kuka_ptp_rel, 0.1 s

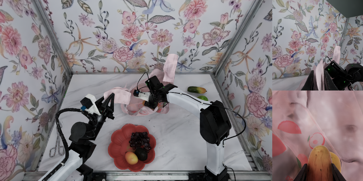R joints 36 115 93 -40 0 -40, 400 -12 102, 36 29 -89, 91 -30 28, 41. L joints -27 43 21 45 0 -16, 265 168 349, 82 -42 38, -53 -81 25, 17. Camera -135 59 868, 64 0 -77, 0 -100 0

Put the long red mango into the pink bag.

R: PTP_REL {A1 0.03, A2 0.42, A3 0.29, A4 0.03, A5 -0.19, A6 -0.18}
R: GRIP(33.8)
L: GRIP(0.0)
